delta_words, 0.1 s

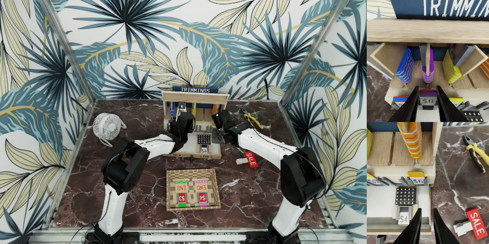R 192 777 534, 3 83 56, 100 1 -5, 19. L 11 755 624, 5 42 91, 100 -3 -4, 31. Camera 879, 2 78 62, 100 -2 0

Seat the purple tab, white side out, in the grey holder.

R open 1 L down 16 near 7 tipnear 1 tipleft 1 close 2
